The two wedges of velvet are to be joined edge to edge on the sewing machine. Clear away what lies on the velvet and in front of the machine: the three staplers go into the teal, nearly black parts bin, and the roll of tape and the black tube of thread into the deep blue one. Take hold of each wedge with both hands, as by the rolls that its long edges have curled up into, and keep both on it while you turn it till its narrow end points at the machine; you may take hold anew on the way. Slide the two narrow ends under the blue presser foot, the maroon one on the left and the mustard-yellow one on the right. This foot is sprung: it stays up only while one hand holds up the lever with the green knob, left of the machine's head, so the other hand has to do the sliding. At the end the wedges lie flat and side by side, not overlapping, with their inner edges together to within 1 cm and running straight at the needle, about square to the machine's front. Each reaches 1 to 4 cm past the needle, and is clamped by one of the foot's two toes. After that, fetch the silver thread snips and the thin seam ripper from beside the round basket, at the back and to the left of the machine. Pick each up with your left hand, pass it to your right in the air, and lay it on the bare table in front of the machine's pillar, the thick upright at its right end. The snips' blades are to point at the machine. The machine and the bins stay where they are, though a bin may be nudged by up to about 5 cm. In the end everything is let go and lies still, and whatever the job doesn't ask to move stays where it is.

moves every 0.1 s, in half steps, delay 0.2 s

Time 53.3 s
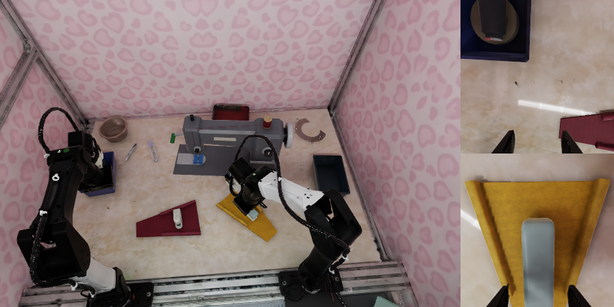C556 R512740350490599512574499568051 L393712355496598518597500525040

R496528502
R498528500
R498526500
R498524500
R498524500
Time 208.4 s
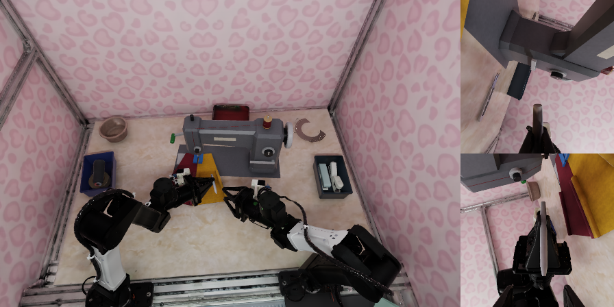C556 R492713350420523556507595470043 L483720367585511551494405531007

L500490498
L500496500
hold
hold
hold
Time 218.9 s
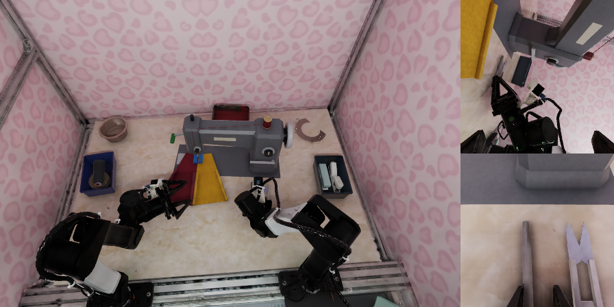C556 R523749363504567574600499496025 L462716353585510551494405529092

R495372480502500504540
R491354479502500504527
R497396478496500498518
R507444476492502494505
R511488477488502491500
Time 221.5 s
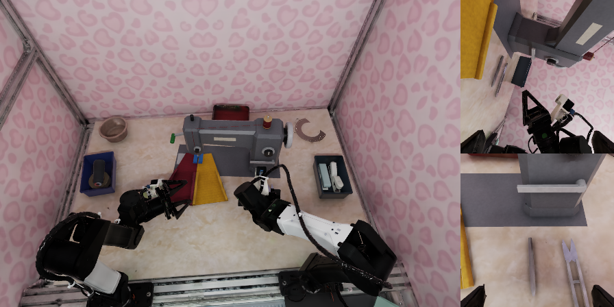C556 R523726360504567575600500495091 L462716353585510551494405529092

done
